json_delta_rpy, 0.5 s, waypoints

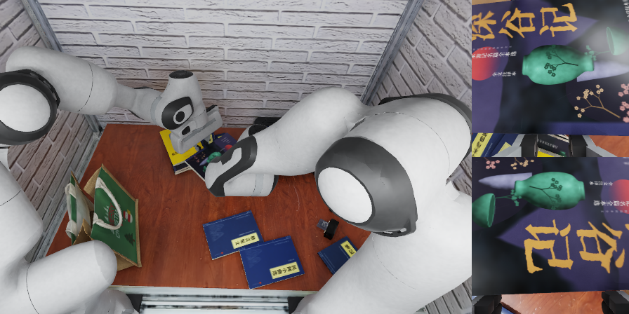R 407 -45 154, 23 24 -94, 72 -69 0, 77. L 522 69 171, -9 -15 -98, -72 69 -4, 24. Camera -115 -40 891, 63 -1 -78, 1 -100 3

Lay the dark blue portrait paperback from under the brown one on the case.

{"right": {"position": {"x": 36.5, "y": -42.5, "z": 31.0}, "rotation": {"roll": 2.1, "pitch": -2.2, "yaw": -0.5}, "grip": 1.00}, "left": {"position": {"x": 3.7, "y": -76.0, "z": -6.9}, "rotation": {"roll": -0.2, "pitch": 4.3, "yaw": -1.8}, "grip": 0.32}}
